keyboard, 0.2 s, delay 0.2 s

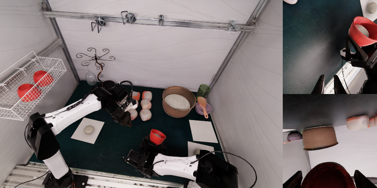R 106 693 313, 34 30 89, -91 -14 39, 80. L -45 619 361, 51 85 -13, 66 -48 -58, 17. Camera 804, 3 72 69, 100 -4 0

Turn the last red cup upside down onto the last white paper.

R> d22 f3 w11 e5 j3 x6 L> a20 r2 w4 i3 q5 l1 x1
